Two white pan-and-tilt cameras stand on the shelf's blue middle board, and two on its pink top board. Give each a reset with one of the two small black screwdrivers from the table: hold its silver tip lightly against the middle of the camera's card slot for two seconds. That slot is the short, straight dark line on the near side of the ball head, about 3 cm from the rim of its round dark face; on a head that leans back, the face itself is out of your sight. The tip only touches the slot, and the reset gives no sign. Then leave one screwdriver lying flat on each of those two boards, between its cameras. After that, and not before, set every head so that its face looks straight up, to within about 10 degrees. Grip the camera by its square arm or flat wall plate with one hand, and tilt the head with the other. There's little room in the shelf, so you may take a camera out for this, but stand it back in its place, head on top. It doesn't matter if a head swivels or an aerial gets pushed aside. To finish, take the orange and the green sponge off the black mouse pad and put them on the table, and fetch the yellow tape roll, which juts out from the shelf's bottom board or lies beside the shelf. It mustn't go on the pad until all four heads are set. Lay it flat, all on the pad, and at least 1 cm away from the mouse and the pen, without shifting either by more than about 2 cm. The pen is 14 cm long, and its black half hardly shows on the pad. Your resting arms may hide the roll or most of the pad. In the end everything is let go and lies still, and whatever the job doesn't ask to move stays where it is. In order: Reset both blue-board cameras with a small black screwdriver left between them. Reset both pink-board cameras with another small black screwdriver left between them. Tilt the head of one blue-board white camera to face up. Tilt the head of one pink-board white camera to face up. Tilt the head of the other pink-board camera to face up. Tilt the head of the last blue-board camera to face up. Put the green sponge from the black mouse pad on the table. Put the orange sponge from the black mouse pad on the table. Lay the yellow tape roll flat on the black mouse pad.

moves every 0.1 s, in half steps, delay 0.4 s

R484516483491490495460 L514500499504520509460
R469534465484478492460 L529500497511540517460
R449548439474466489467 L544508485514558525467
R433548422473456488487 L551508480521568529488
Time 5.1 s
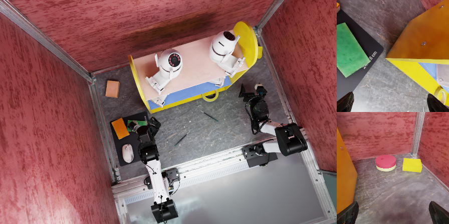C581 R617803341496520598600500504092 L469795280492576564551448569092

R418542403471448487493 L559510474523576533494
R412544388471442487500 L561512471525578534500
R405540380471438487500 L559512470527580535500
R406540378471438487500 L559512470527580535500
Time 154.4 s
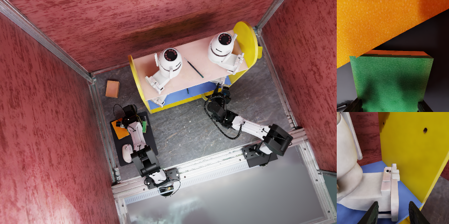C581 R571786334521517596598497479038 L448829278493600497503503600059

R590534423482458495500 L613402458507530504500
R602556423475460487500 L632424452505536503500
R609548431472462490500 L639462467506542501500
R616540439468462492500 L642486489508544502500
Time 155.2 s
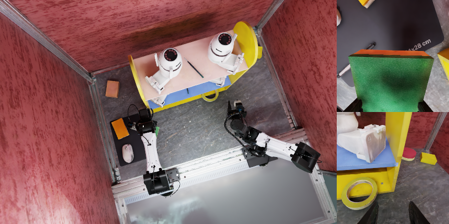C581 R591796313492530595599489512038 L471807270492600502527500596059

R530458502490478502500 L549570523504512500500
R519448503495480504500 L527566517504506500500
R512446502502484505500 L512554511
R513446505505490507500 L509548509504498500500
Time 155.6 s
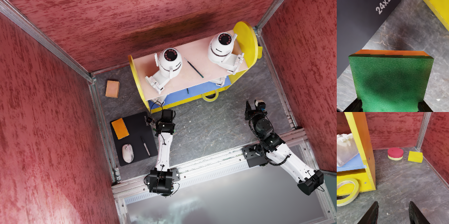C581 R613789312490532594599496511038 L492813272493600504552501586059

R504454502506490505500 L508538506502498501500
R491458500508490506500 L508534502
R483460498509488505500 L506522501
R485462499509490505500 L506512501
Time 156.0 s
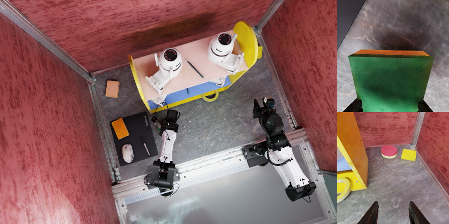C581 R622786314491537592599496511038 L496824273493600503555502583059

R487460500511492506500 L506504505
R487458500511492506500 L506502505
R488464501511494506500 L505502503
R493476501507496504500 L506502501
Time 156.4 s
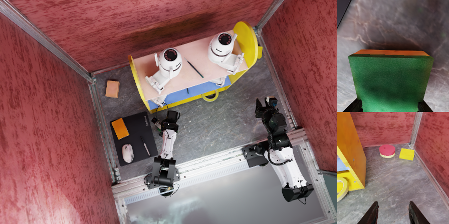C581 R624785314491538592599497511038 L496829272493600502555502583059

R496488500 L504502500
R499494502
R499494502
hold
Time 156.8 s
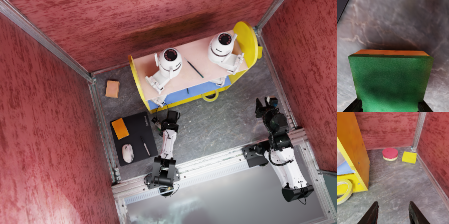C581 R622782314488536593599498514038 L496829273493600503555501584059

hold
L498500499497502501526
L498500499497502501526
L498500499497502501514
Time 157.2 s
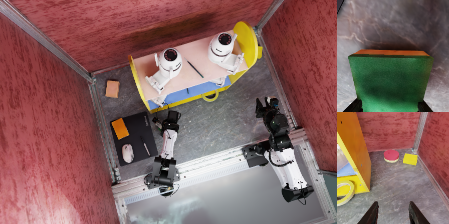C581 R622780314487534593599498515038 L497829273493600504554501584059

hold
L499496502
L500496504
L498476487495502502500
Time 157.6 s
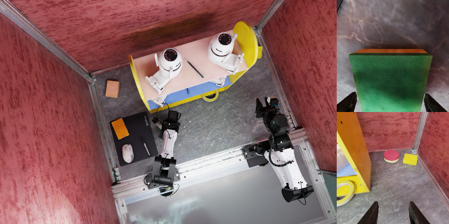C581 R622780314487534593599498515038 L497830273493600503554502584084

L495458470485504503500
L490426488495520502500
L489400512509534500500
L444406504517544502500
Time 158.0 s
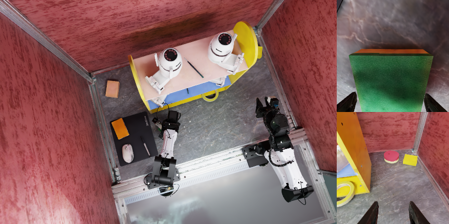C581 R622780314487534593599498515038 L496830272492600502554502584084

L399428485516548504500
L358460461511546506500
L349482448507550508500
L352490458507552508508
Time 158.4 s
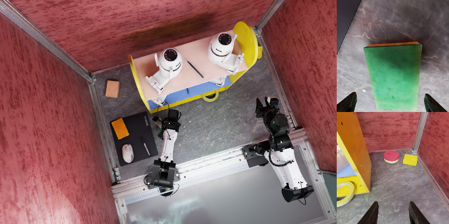C581 R622780314487534593599498515038 L496821272492600502562503578084

L356486481512552507508
L357484506515548506500
L356484521517544507500
L366482540517540507500
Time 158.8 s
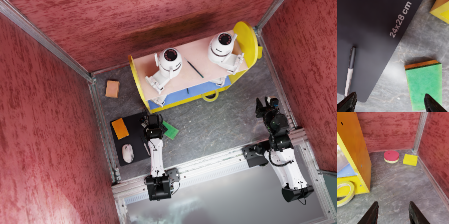C581 R622780314487534593599498515038 L473813266491599508573501569085

L377480548519536508500
L399480546517530507500
L415480541518526505500
L432484534516520504500
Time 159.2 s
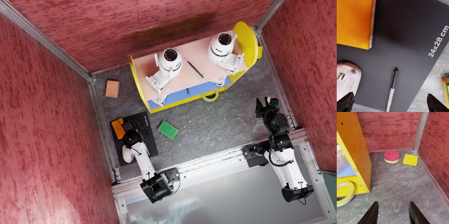C581 R622780314487534593599498515038 L449813262491599510582502558091

L441484530516516504500
L451486528514512503500
L456484527513508505500
L470486523512506504500
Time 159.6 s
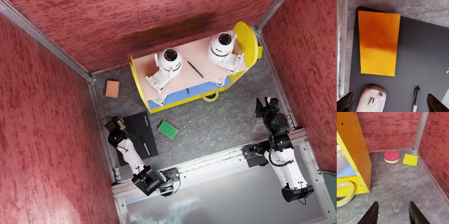C581 R621780314487534593599498515038 L433812266491599514587501549091

L481486519512504502500
L486488518512504502500
L487488516511502501500
L489488517511502501500
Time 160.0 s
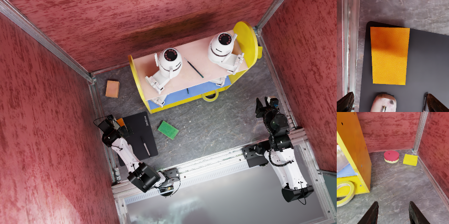C581 R621780314487534593599498515038 L427812268490598516589501545091

L489488517511500501500
L490490515511500501500
L492492511508500502500
L493494510505500503500
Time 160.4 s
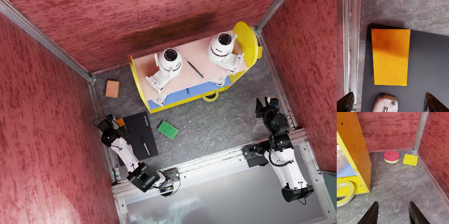C581 R621780314487534593599498515038 L426811268491598517590501543091

L496496507
L498496504
hold
hold
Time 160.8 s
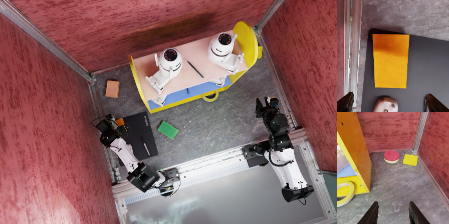C581 R621780314487534593599498515038 L425811270491597520590499544091

hold
L490512511503500504500
L480524521507500508500
L481548524504500505500
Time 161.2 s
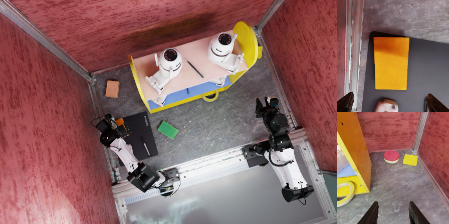C581 R621780314487534593599498515038 L424810271490597521590500543091

L488572519
L498586508
L503584504496500495500
L503568504
L502556505497500496500
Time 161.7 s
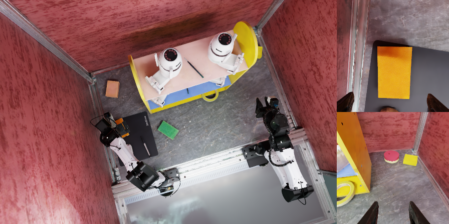C581 R621780314487534593599498515038 L421812274486596525590501543091

L506548501
L511546497494500495500
L514536494494500495500
L515530492496500495500
